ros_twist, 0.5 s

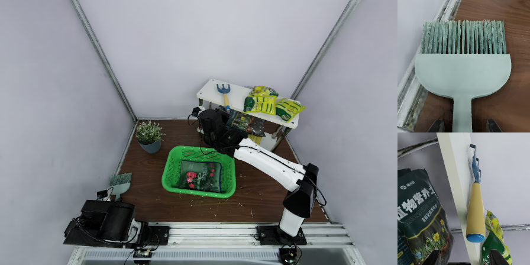R 431 -39 362, 94 -31 -17, 8 -30 95, 42. L 145 496 22, 80 16 -57, 21 -98 2, 40. Camera -49 62 792, 65 0 -76, 0 -100 -1

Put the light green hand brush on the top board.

right_twist: {linear: {x: -0.123, y: -0.166, z: -0.004}, angular: {x: -0.01, y: 0.01, z: 0.01}}
right_gripper: {position: 0.043}
left_twist: {linear: {x: -0.001, y: 0.002, z: -0.001}, angular: {x: 0.00, y: -0.01, z: 0.01}}
left_gripper: {position: 0.016}
